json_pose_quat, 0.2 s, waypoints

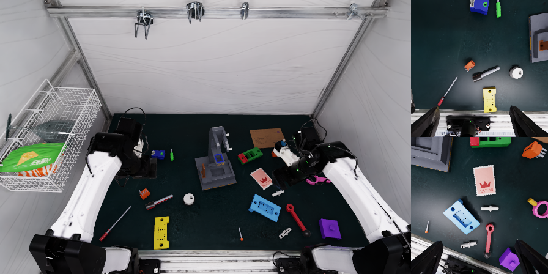R 258 -243 189, 24 13 -96, 42 -91 -2, 93. L 258 274 226, 24 0 -97, 1 -100 0, 94. Camera -121 56 877, 64 -1 -77, -1 -100 1
{"right": {"position": [0.258, -0.243, 0.189], "rotation": [0.038, -0.968, -0.211, -0.130], "gripper": 0.093}, "left": {"position": [0.258, 0.274, 0.226], "rotation": [0.000, -0.993, -0.007, -0.121], "gripper": 0.094}}

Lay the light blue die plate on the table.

{"right": {"position": [0.257, -0.218, 0.164], "rotation": [0.067, -0.930, -0.325, -0.159]}}
